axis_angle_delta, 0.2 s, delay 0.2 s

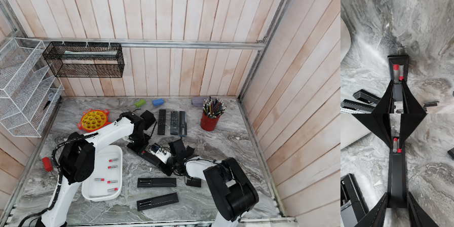R 314 -71 23, 33 55 -76, 86 -51 0, 40. L 369 27 35, 0 -5 -100, 84 -54 3, 17. Camera -86 -97 879, 64 -1 -77, 2 -100 3

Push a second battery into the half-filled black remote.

right gripper: 2.8
left position: 0.0 0.0 1.2; rotation: 0.59 -0.74 0.32 2.6; gripper: 0.3
